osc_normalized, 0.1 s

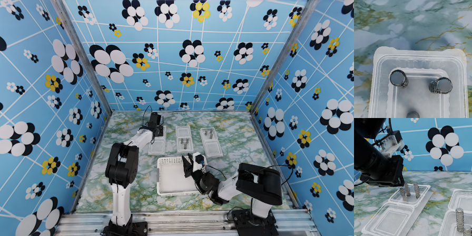R 279 -9 158, 93 38 1, 37 -91 -20, 34. L 522 153 83, 62 -5 -78, -8 -100 0, 15. Camera -74 84 878, 66 -7 -75, -10 -99 1

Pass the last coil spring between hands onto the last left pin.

[0.000, 0.000, 0.000, 0.000, 0.000, 0.000, 0.26, 0.002, -0.003, -0.015, -0.001, 0.009, 0.003, 1.00]
